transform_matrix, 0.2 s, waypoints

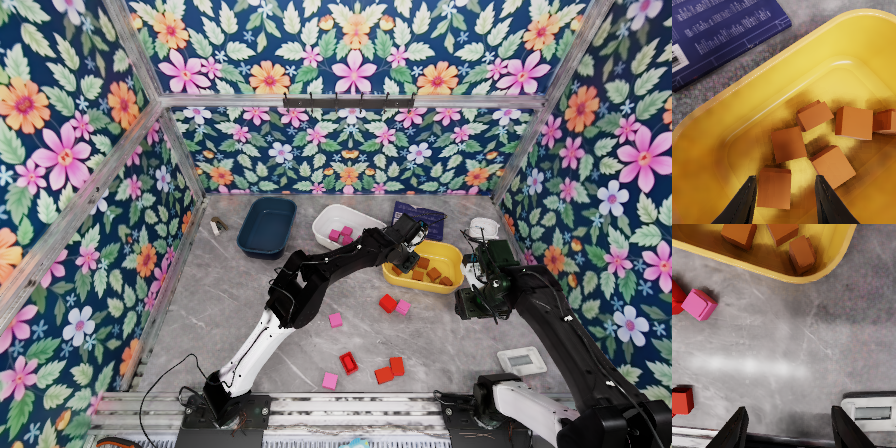R 201 -286 143, 25 2 -97, 10 -100 0, 60. L 399 -168 75, 39 -46 -80, -75 -66 1, 45. Camera -152 50 875, 65 0 -76, 0 -100 0
right matrix: 0.963 0.096 0.250 0.201 0.094 -0.995 0.022 -0.286 0.251 0.002 -0.968 0.143; gripper: 0.060
left matrix: 0.531 -0.754 0.387 0.399 -0.599 -0.657 -0.458 -0.168 0.599 0.011 -0.801 0.075; gripper: 0.045

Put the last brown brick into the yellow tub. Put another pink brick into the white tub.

right matrix: 0.963 0.096 0.250 0.201 0.093 -0.995 0.023 -0.286 0.251 0.002 -0.968 0.143
left matrix: 0.602 -0.705 0.376 0.364 -0.569 -0.708 -0.418 -0.145 0.561 0.038 -0.827 0.125
